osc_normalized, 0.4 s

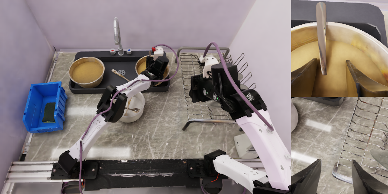R 257 -217 278, 73 21 -65, 27 -96 -1, 50. L 580 -65 75, 94 9 -32, 9 -100 -3, 45. Camera -121 9 860, 51 -3 -86, -2 -100 2

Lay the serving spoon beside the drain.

[0.000, 0.000, 0.000, 0.000, 0.000, 0.000, -0.21, -0.001, -0.002, 0.000, -0.001, -0.007, 0.008, -0.11]
